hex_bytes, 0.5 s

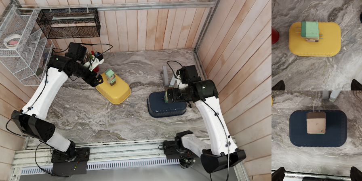R 203 704 396, -8 91 40, 99 3 13, 92. L -219 684 507, 30 87 39, 74 4 -68, 92. Camera 948, -1 85 52, 100 1 0

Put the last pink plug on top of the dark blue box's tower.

72981578F8098AF800000800800800800800800003
